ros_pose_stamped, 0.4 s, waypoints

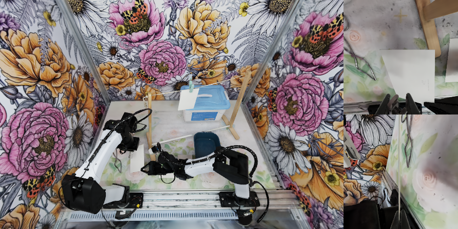R 131 205 94, 9 91 -40, 26 -40 -88, 1. L 216 265 164, 12 0 -99, -12 -99 -1, 20. Camera -156 55 882, 65 -1 -76, -1 -100 0
right_pose: {position: {x: 0.1308, y: 0.2052, z: 0.0937}, orientation: {x: -0.831, y: -0.085, z: -0.107, w: 0.539}}
right_gripper: {position: 0.0013}
left_pose: {position: {x: 0.2156, y: 0.2654, z: 0.1639}, orientation: {x: -0.996, y: 0.060, z: -0.058, w: 0.002}}
left_gripper: {position: 0.0204}

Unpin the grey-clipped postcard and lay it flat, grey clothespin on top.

right_pose: {position: {x: 0.1240, y: 0.2380, z: 0.0776}, orientation: {x: -0.852, y: -0.018, z: -0.058, w: 0.519}}
right_gripper: {position: 0.0000}
left_pose: {position: {x: 0.1993, y: 0.2849, z: 0.1133}, orientation: {x: -0.999, y: 0.029, z: 0.045, w: -0.001}}
left_gripper: {position: 0.0091}
